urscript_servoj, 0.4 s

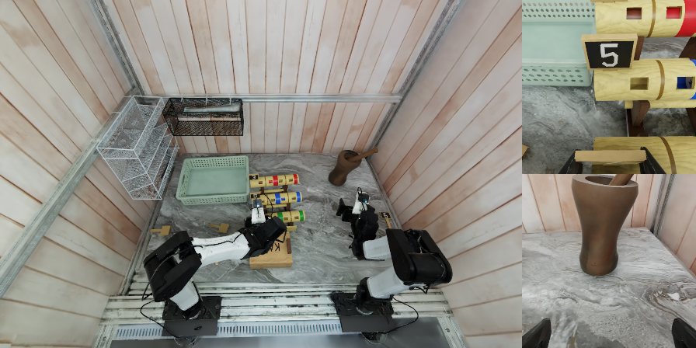R joints -3 89 13 64 7 0, 366 -346 109, 96 -18 -23, -18 -98 1, 93. L joints -57 92 49 -8 -50 -44, 303 70 119, 86 7 -51, 8 -100 -1, 43. Camera -118 62 904, 63 -1 -77, -2 -100 0
servoj([-0.0557, 1.5600, 0.2283, 1.1104, 0.1285, 0.0036]) # right
rq_move(0) # right
servoj([-0.9936, 1.6058, 0.8472, -0.1463, -0.8679, -0.7656]) # left
rq_move(137) # left

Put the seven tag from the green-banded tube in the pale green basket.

servoj([-1.0005, 1.5112, 0.9688, -0.3565, -0.8715, -0.7703]) # left
rq_move(168) # left
